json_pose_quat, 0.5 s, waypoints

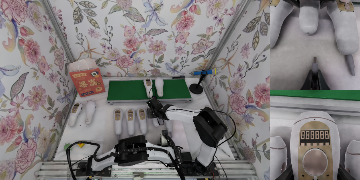R 351 -69 39, 52 7 -85, 11 -99 -1, 63. L 163 -108 22, 82 8 -57, 12 -99 4, 9. Camera -136 62 875, 64 1 -76, 0 -100 -1
{"right": {"position": [0.351, -0.069, 0.039], "rotation": [0.021, -0.960, -0.050, -0.273], "gripper": 0.063}, "left": {"position": [0.163, -0.108, 0.022], "rotation": [0.011, -0.884, -0.062, -0.463], "gripper": 0.009}}

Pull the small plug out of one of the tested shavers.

{"right": {"position": [0.379, -0.065, 0.099], "rotation": [0.016, -0.964, -0.066, -0.256], "gripper": 0.033}, "left": {"position": [0.158, -0.097, 0.019], "rotation": [0.016, -0.894, -0.033, -0.447], "gripper": 0.000}}
